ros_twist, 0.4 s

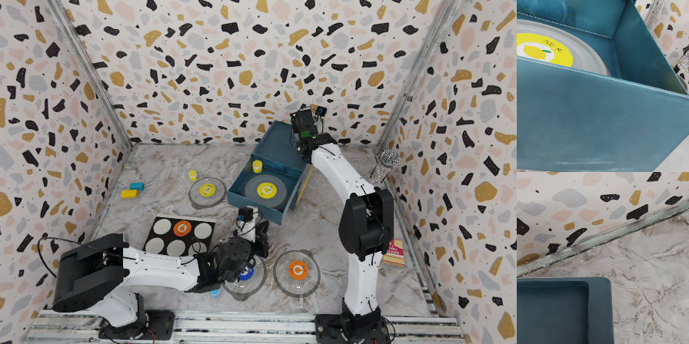R 536 -226 235, 74 -35 -57, -42 -91 1, 15. L 238 -58 174, 83 -52 -20, -44 -83 33, 0. Camera -139 -43 866, 64 1 -77, 2 -100 0

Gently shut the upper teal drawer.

right_twist: {linear: {x: 0.002, y: -0.002, z: 0.001}, angular: {x: 0.00, y: -0.01, z: 0.00}}
right_gripper: {position: 0.010}
left_twist: {linear: {x: 0.000, y: -0.001, z: 0.001}, angular: {x: 0.00, y: 0.00, z: 0.00}}
left_gripper: {position: 0.000}
